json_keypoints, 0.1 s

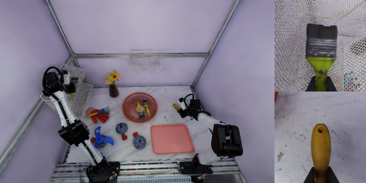R 397 -276 75, 59 28 -76, 42 -91 -1, 20. L 447 545 321, 74 9 -67, 13 -99 0, 16. Camera -109 88 906, 66 -1 -75, -1 -100 0
{"right": {"points": [326.5, -309.9, 165.8, 388.4, -258.3, 74.7, 405.3, -294.6, 74.4]}, "left": {"points": [358.8, 533.8, 401.0, 449.6, 527.3, 320.8, 444.9, 562.9, 320.7]}}

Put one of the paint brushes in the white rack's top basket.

{"right": {"points": [326.7, -309.7, 165.9, 392.9, -267.3, 74.7, 401.4, -285.4, 74.6]}, "left": {"points": [357.6, 533.8, 402.9, 449.7, 518.4, 322.8, 442.6, 571.8, 322.6]}}
